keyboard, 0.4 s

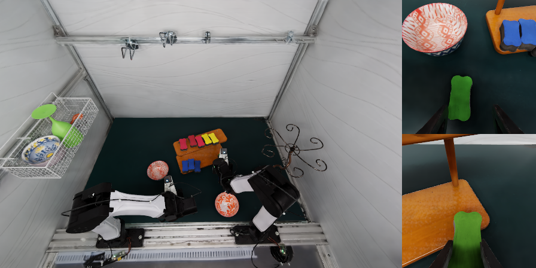R 121 822 492, 3 50 87, 100 0 -4, 29. L -139 813 308, -16 68 72, 97 -2 24, 52. Camera 879, 0 76 64, 100 -1 0

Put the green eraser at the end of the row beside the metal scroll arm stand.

R> d31 f1 s13 e15 l1 x11 L> d20 r4 w36 i6 e5 j1 x8
